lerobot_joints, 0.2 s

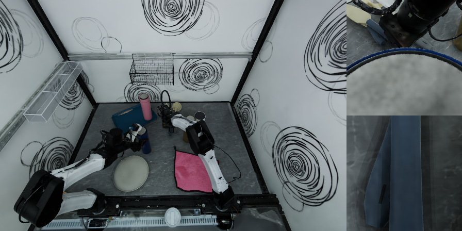R joints 28 140 109 -32 13 22, 510 -46 22, 50 4 -87, 8 -100 0, 21. L joints -24 72 31 15 18 9, 319 107 163, 65 -63 -42, -70 -72 -1, 64. Camera -133 -56 881, 65 -2 -76, -2 -100 0
{"right_j1.pos": 27.6, "right_j2.pos": 139.6, "right_j3.pos": 108.7, "right_j4.pos": -31.7, "right_j5.pos": 12.6, "right_j6.pos": 22.1, "right_grip.pos": 23, "left_j1.pos": -23.8, "left_j2.pos": 72.3, "left_j3.pos": 30.6, "left_j4.pos": 15.2, "left_j5.pos": 18.0, "left_j6.pos": 8.8, "left_grip.pos": 69}

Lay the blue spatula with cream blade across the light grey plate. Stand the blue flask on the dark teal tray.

{"right_j1.pos": 27.6, "right_j2.pos": 139.6, "right_j3.pos": 108.7, "right_j4.pos": -31.7, "right_j5.pos": 12.6, "right_j6.pos": 22.1, "right_grip.pos": 0, "left_j1.pos": -23.8, "left_j2.pos": 72.3, "left_j3.pos": 30.6, "left_j4.pos": 15.2, "left_j5.pos": 18.0, "left_j6.pos": 8.8, "left_grip.pos": 25}
